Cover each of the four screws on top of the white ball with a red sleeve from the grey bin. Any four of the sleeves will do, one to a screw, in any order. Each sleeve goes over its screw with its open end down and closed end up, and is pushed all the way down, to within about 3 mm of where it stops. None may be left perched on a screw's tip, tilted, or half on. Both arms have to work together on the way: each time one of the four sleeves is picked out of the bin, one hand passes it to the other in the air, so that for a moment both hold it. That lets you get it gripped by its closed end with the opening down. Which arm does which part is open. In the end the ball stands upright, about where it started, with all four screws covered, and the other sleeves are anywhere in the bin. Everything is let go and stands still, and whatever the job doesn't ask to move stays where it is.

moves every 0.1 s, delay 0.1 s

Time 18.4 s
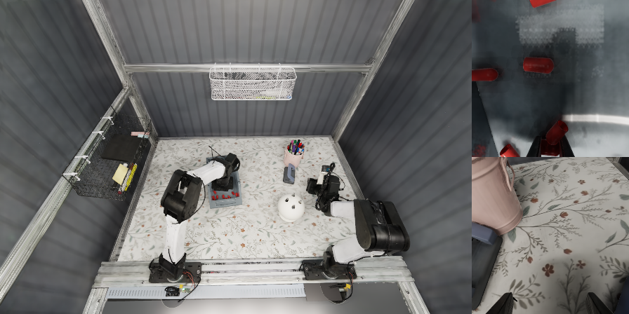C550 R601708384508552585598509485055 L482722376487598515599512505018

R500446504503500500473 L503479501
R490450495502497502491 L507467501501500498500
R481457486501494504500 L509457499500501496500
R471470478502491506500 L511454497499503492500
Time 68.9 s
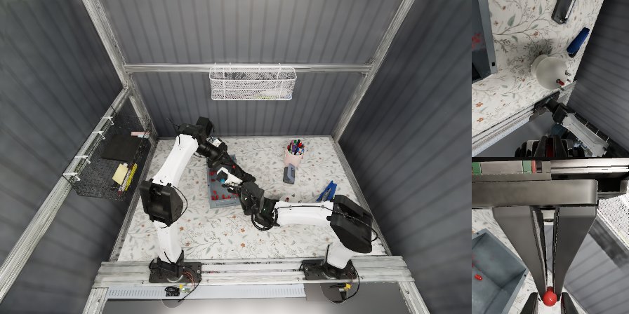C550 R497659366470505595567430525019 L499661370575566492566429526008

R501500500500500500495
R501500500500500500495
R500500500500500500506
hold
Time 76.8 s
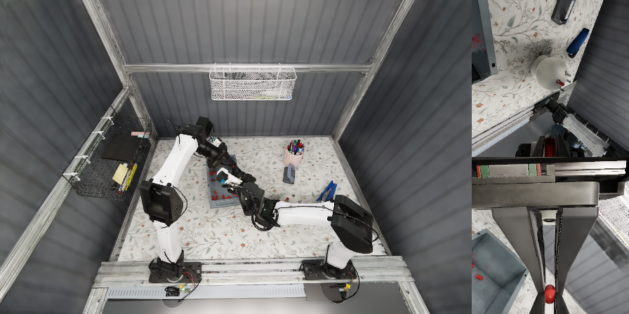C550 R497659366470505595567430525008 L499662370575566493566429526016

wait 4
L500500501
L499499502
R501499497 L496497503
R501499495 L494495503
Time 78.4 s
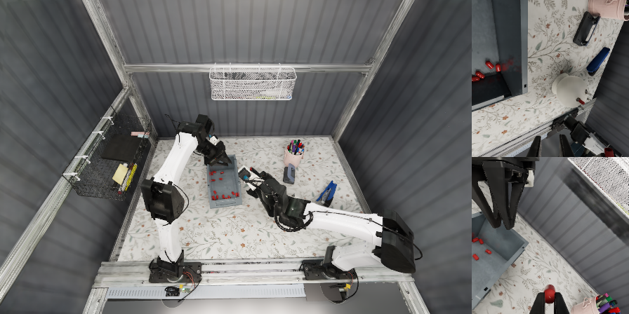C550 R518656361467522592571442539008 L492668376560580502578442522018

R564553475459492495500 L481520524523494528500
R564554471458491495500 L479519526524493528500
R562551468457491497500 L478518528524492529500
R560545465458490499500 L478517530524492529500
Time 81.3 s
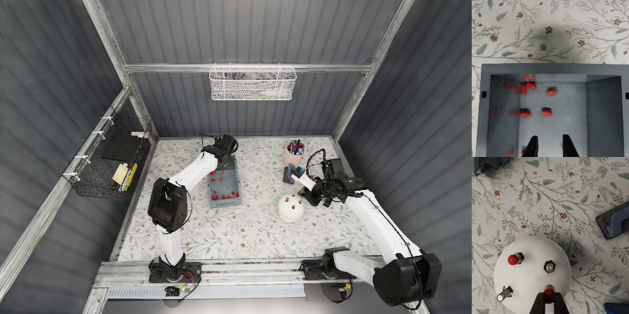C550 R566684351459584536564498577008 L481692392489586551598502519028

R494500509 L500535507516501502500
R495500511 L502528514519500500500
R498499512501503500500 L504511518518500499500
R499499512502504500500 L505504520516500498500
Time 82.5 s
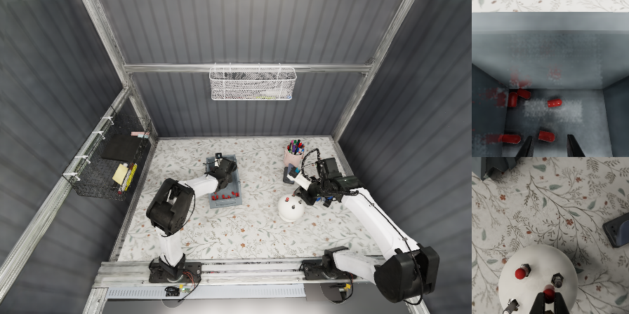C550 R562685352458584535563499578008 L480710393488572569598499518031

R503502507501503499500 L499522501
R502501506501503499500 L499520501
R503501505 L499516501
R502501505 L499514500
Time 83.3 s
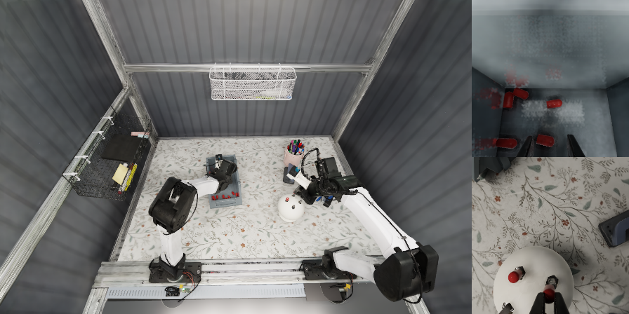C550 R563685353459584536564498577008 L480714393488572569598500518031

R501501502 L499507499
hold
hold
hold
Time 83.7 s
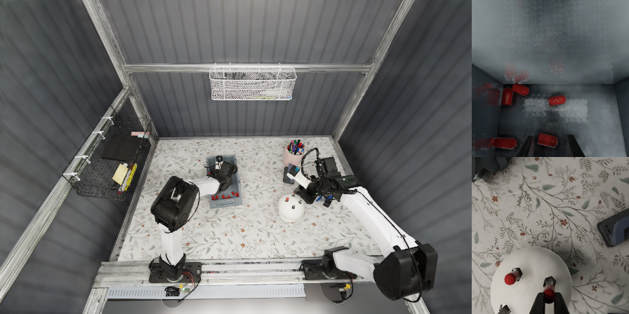C550 R563685354460584536565498576008 L480716393487572568598501518031

R500500499 L500501501
L499502501
L498505501
R500501499 L497507501
R500503499 L497509501
R500505499 L497510501
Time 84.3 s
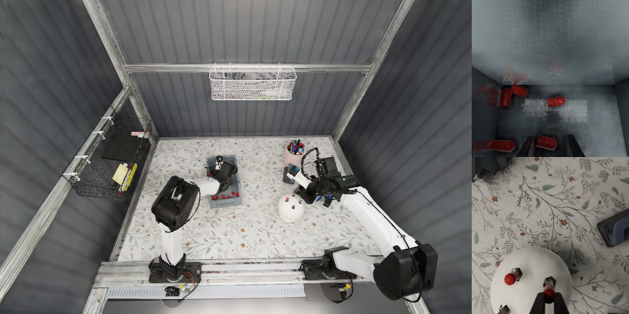C550 R563685354460584536565498576008 L480717393487572568598501518031

R500507498 L498509501
R500508498 L498508500
R500508499 L498507500
R500508499 L498507500
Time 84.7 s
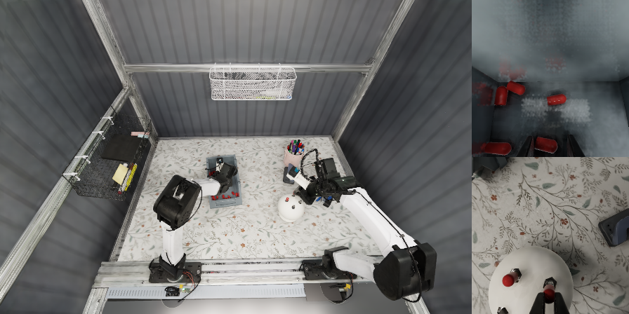C550 R563687354460584536565498576008 L480720393487572568599502517031

R500507499 L499506501
R500507498 L499505501
R500507497 L498503500
R501507497 L498501500
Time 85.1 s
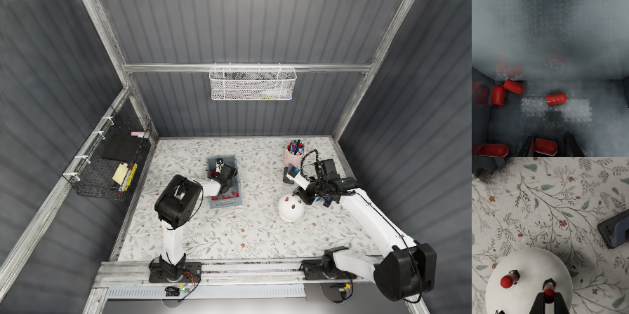C550 R563687354460583538565497576008 L480721393487572568599502517031

R501507496 L498501500
R501507496 L498501500
R501507496 L498501500
R501507496 L498501500
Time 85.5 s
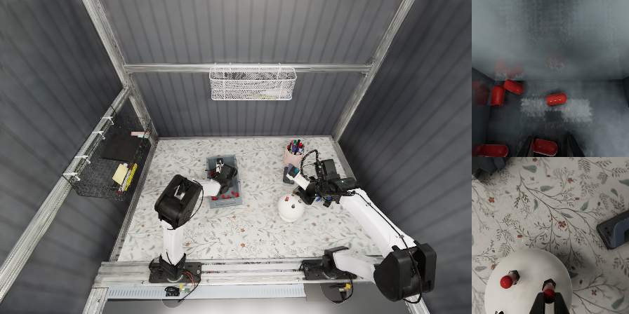C550 R563687355459583538565497576008 L480721393487572568599502517031

R501507496
R501507495
R501507495497500499500
R501507495497500499500 L502501499
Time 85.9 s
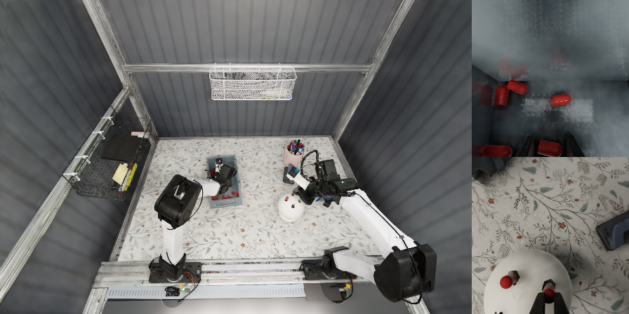C550 R563687355459582539565496576008 L479722393487572568598502518031

R501507495497500499500
R501506495497500499500
R501506495496500499500
R501506495496500499500
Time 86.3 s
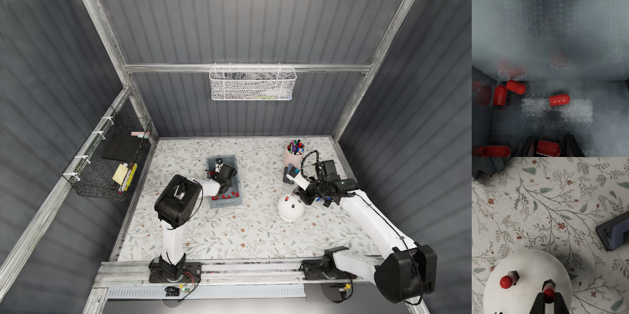C550 R563687355459582540565496576008 L479722393487572568598501517031

R501507495496500499500
R502504495496500499500 L500500499500500500495
R502501495496500499500 L500500499500500500495
R503497496496500499500 L500500499500500500491
R503494496497500499500 L500500499499500500491
R502492498 L500500499499500500491
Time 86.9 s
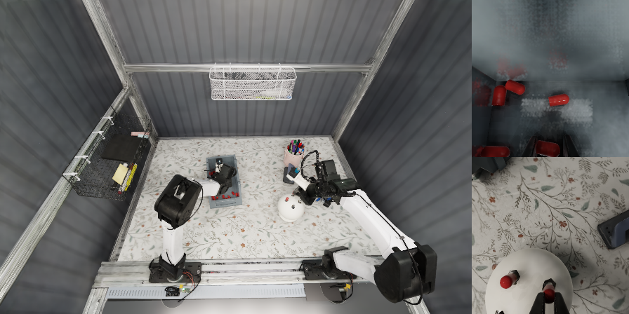C550 R563688354459583538565497576008 L480722393487572568598501517023

R501488499 L500500499499500500491
R500481502 L500500499499500500491
R498480505504499502500 L500500499499500500495
R496481506505499502500 L500500499499500500495
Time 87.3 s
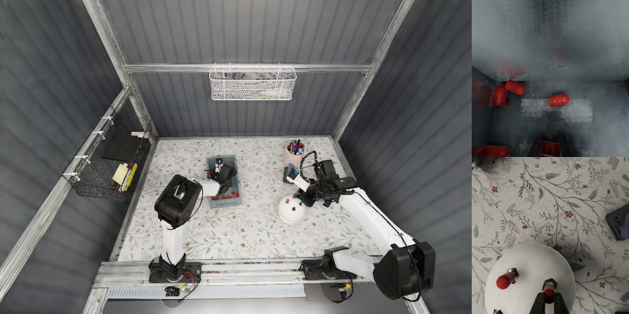C550 R563690352461586532565501576008 L480722393487572568598501517018

R496483508506499502500 L500500499499500500495
R496484508507499502500 L500500499499500500506
R497484508507500502500
R497484508507500502500
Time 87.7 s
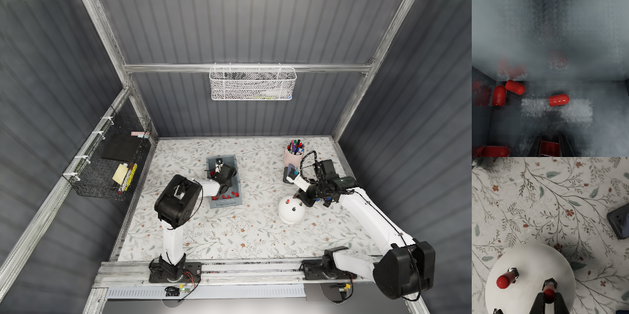C550 R564690351461586532565501576008 L480722393487572568598501517018

R497484509507500502500
R497484508507499502500
R497484509507499502500
R497484508507499502500
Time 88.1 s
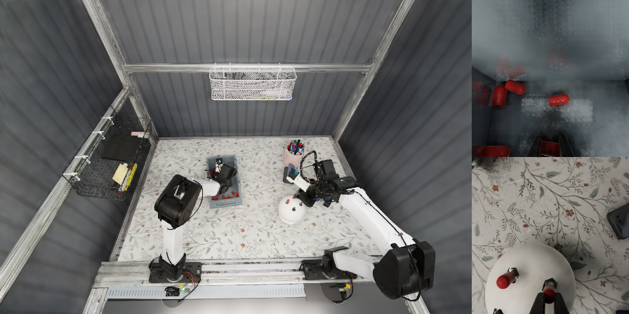C550 R564690351461586532565501576008 L480722393487572568598501517018

R497484508507500502500
R498485508506500502500
R498488507505500502500
R498492506504500501500
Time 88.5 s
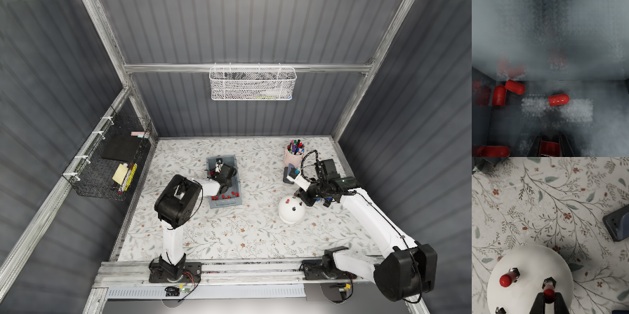C550 R563687352461585535565499576008 L480722393487572568598501517018

R499497503
hold
hold
R499502499
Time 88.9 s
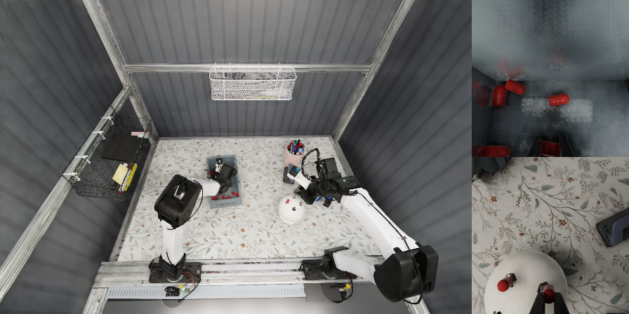C550 R563685354460584538565497576008 L480722393487573568598501517018

R499502499
hold
R500502499
R500502499
R500502499
R500502499
hold
R502501497
R503500495499501500500
R505499492499503500500
R507499489498504500500
R509500488497505500500
R510503488496505499500
R509505487495505499500
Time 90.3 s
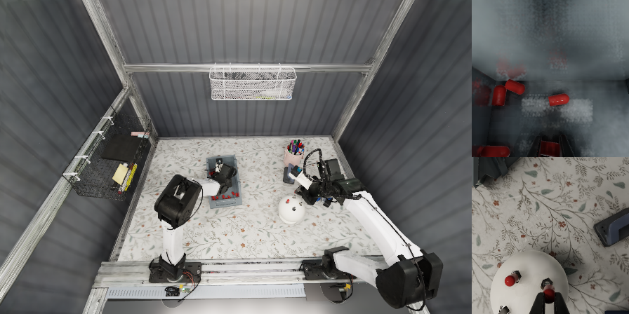C550 R563682352459582540567497575008 L480722393487573568598501517018

R510506487496505498500
R510506488496505498500
R509506491496505498500
R508506494496504498500
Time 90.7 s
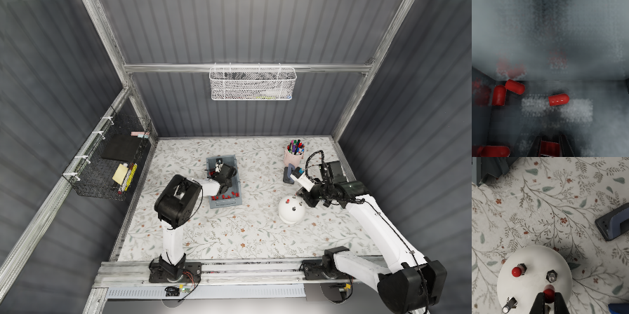C550 R564682350460582541569498573008 L480722393487573568598501517018

R507507496496504498500
R507507496497503498500
R507507497497503498500
R506506497497502498500
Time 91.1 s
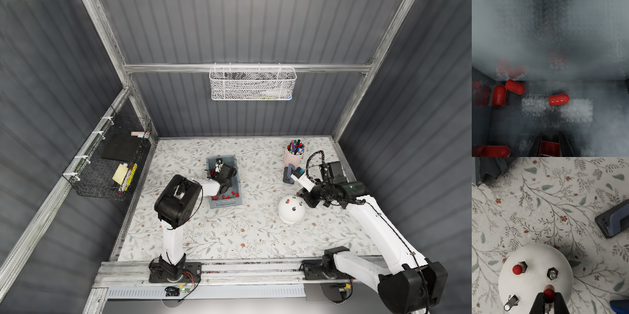C550 R565682349461583540570498572008 L480722393487573568598501517018

R506506497498502498500
R504504498
R502503499
hold
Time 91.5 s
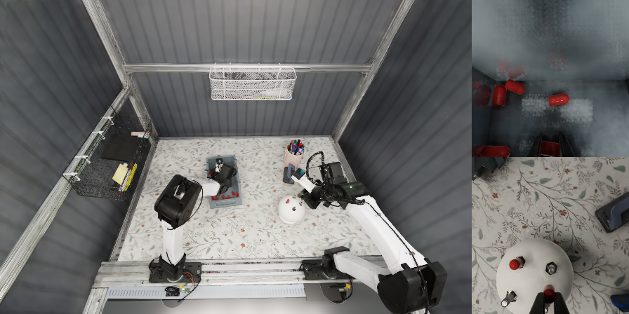C550 R566684348463584539571499570008 L480722393487573568598501517018

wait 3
R498499503
R496499505
R496499505
R495501508
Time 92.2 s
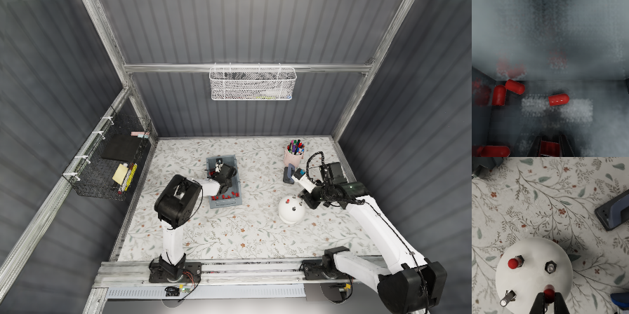C550 R566684349463584539572499570008 L480722393487573568598501517018

R493501510
R492501511
R492501510
R494501508
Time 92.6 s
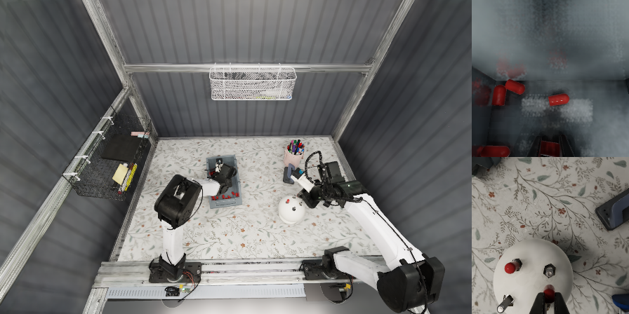C550 R566685350464585538572499569008 L480722393487573568598501517018

R495501507
R495501505
R495501504
R495501504
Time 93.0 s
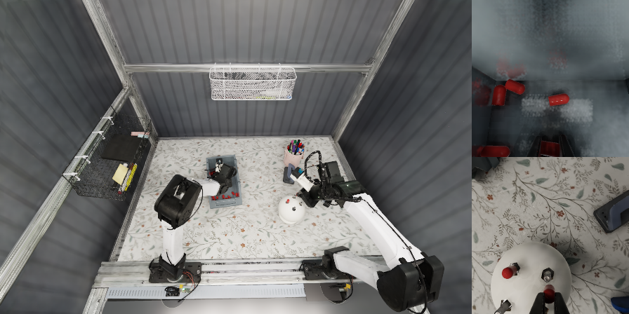C550 R565685351464584540572499569008 L480722393487573568598501517018

R495501504
R496501504
R497501503
R498500502
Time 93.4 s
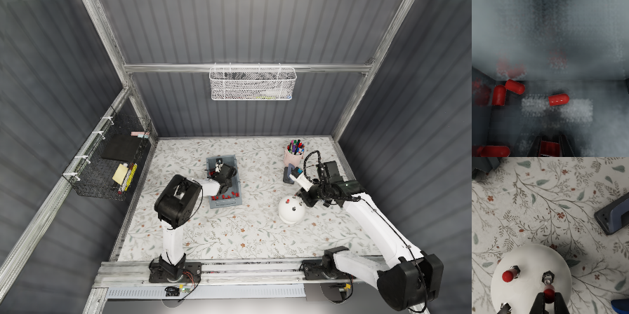C550 R565685351463584540572499569008 L480722393487573568598501517018

hold
hold
hold
hold
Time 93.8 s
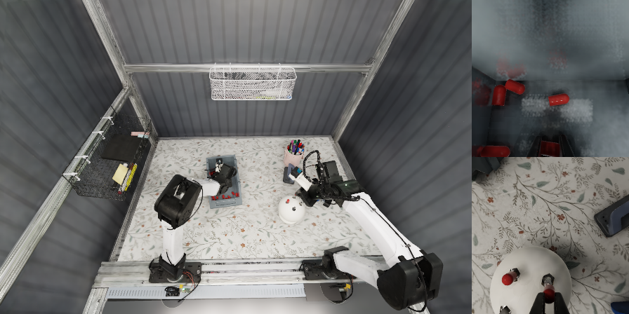C550 R564685352463584540572498570008 L480722393487573568598501517018

R499501499
R498501499
R498502499
R499503499
R500502500
hold
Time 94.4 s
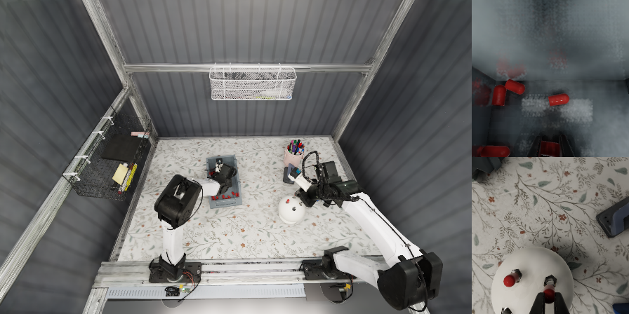C550 R564686351463584539571498570008 L480722393487573568598501517018

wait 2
R501500500
R500502500
R500504500
R501505500
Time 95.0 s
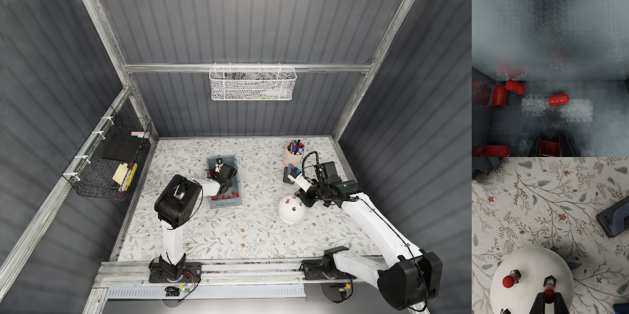C550 R564686351463584540571498570008 L480722393487573568598501517018

R500505500
R500505500
R501505499
R501504499
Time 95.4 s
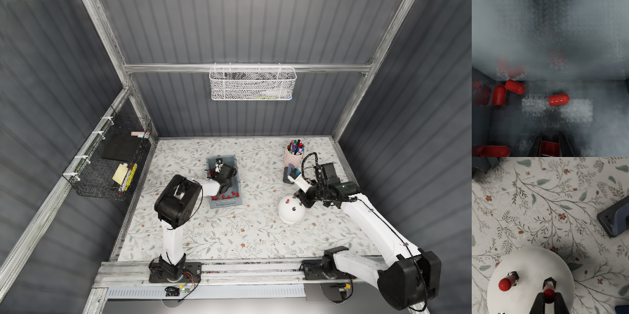C550 R564688352463584540571498570008 L480722393487573568598501517018

R500502499
hold
hold
hold
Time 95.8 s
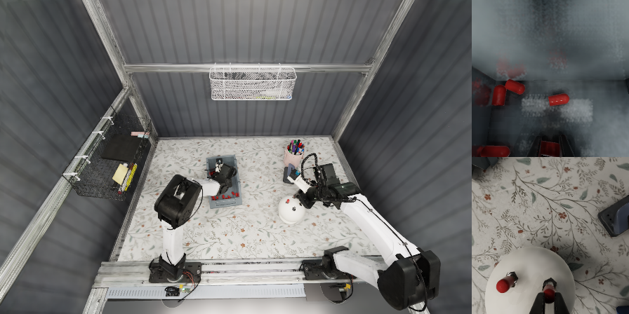C550 R564689352463584540572498570008 L480722393487573568598501517018

hold
R500500499500500500514
R500500499500500500508
hold
hold
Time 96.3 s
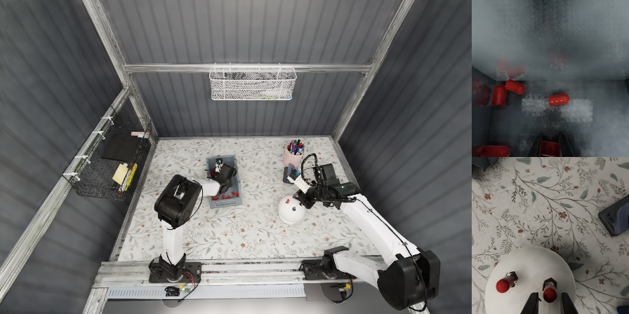C550 R564689351463584540572498570018 L480722393487573568598501517018

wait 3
R500494500
R500490500
R497487503
R494484507
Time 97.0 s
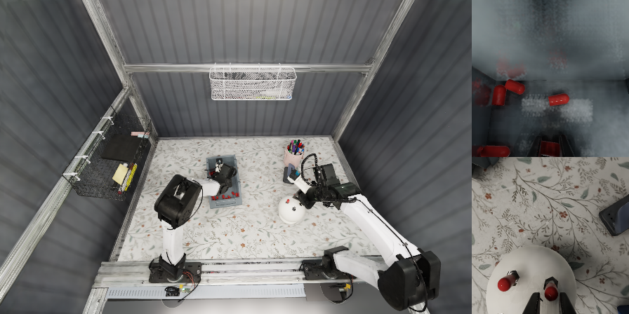C550 R564689351463584539571498570017 L480722393487573568598501517018

R493487509
R494493509
R496497507
R498496506
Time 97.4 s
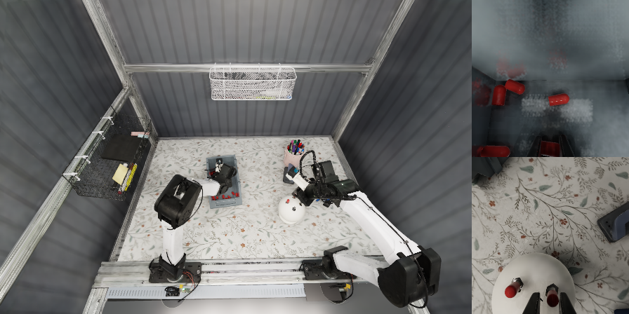C550 R561686353463584540571498570017 L480722393487573568598501517018

R499495505
R500495505
R500495505
R499495504
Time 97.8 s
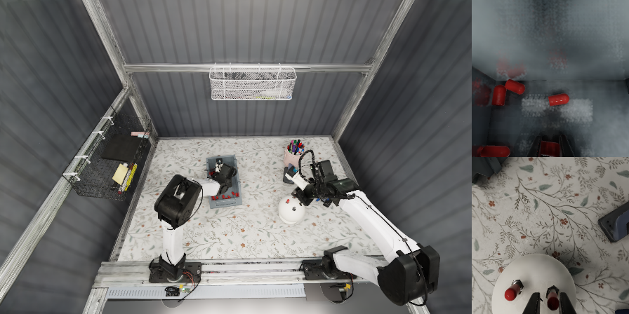C550 R561686353463584539571498570017 L480722393487573568598501517018

R500496504
R500498502
hold
hold
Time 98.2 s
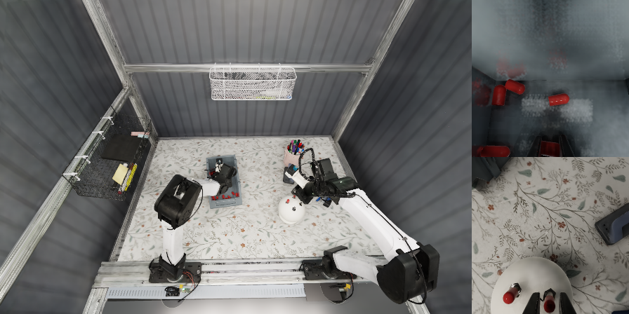C550 R561685354463584540571498570017 L480722393487573568598501517018

hold
hold
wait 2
R500500500500500500495
R500500500500500500495
